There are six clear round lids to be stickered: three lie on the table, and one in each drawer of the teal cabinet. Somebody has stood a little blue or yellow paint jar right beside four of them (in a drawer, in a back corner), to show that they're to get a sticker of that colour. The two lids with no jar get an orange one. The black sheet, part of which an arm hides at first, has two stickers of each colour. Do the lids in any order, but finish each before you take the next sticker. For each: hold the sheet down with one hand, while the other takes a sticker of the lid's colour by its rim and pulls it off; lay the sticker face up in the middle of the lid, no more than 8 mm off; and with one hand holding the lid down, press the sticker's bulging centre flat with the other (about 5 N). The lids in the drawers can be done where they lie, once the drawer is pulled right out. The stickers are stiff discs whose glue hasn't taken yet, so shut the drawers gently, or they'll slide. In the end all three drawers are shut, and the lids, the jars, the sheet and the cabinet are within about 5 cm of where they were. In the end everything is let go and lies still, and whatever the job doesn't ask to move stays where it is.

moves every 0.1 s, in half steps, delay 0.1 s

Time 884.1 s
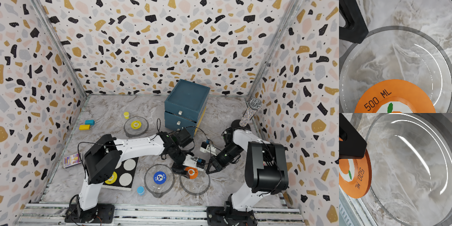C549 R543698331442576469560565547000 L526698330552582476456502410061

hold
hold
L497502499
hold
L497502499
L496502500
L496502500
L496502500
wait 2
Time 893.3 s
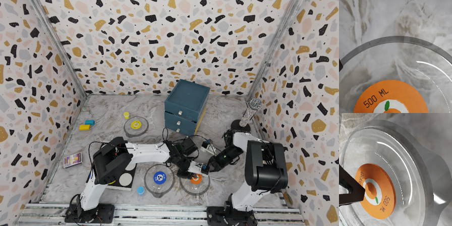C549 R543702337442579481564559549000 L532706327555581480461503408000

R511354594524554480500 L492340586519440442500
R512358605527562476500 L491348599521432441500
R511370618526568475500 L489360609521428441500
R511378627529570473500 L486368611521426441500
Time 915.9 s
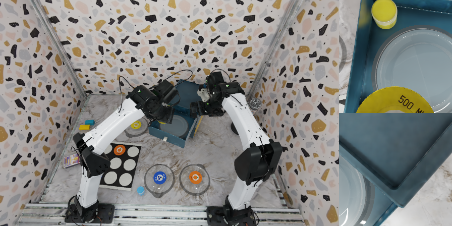C549 R535657384474592531596519522093 L496652377515588545595500467062

R490508527506506522500 L539538479489522510500
R485496520509504518500 L527518483493516503500
R484480512510502513500 L519502489497510499500
R489470510511500510500 L514494493498508496500
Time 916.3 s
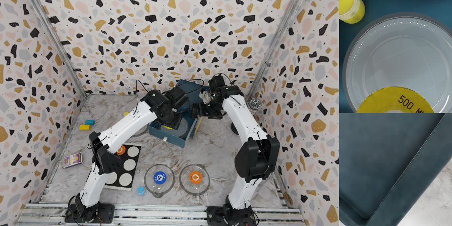C549 R535663387470591529595526517093 L502660375512591540591506460062

R490468507511500510500 L513494494498508496500
R491468504511498508500 L512494497498508496500
R491468504511498508500 L512494497498508496500
R491470504511498508500 L514494496498506496500
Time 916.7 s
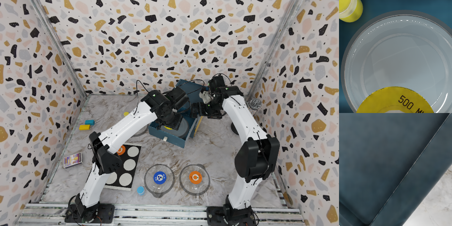C549 R535663388469590530595527517093 L502659374512591539591506458062

R493470503510498506500 L512494497498506496500
R495472503509500505500 L507498497
R497476499508500503500 L505502496
R499476498508500503500
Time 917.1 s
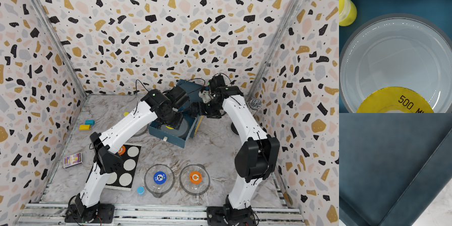C549 R534663389467589530594529517093 L503659374515591539590504456062

R499480498507500501500
R500488500
hold
R501504502
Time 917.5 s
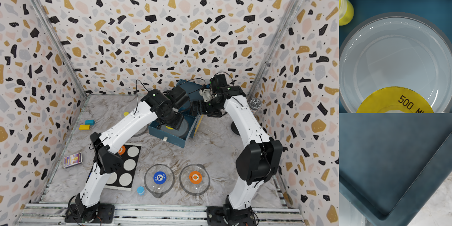C549 R534659388465588534594530518093 L504659374515591538590504456062

R501504502
R501504502
R501504502
R501504502
R501504502
R501504502
R500504500
R500504500
R501504502
R503504501
R503504501
R500504500 L501508506
L502514510
L508520521
L514522529
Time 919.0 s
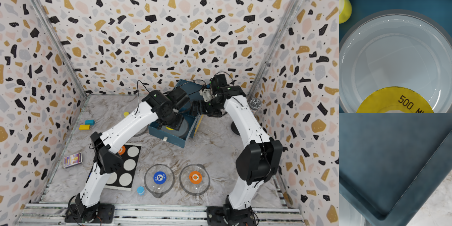C549 R534659388466588534594529518093 L504661374514592537590505456062

L517522536
L518522538
L513514536504500494500
L510508531505500491500
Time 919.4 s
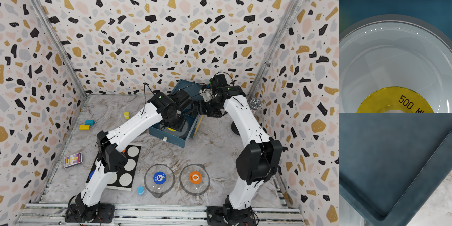C549 R534659388466588534594529518093 L506667377512592536589506455062

L507504523505500491500
L504506514504500494500
L502496510504500494500
L495496504
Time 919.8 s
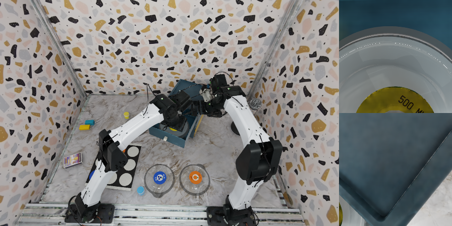C549 R534659388466588534594529518093 L508671380514592538590505456062

L492498502
L488500499
L488502499
L488502497
